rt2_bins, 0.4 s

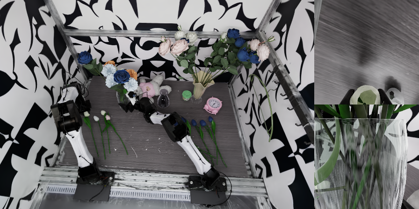R 480 214 95, 43 90 -2, 90 -43 0, 81. L 390 460 44, -6 -1 -100, 43 -90 -2, 27. Camera -164 -40 997, 56 3 -83, 5 -100 0

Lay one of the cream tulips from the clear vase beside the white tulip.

0 128 128 128 128 128 128 57 128 128 126 128 128 127 151
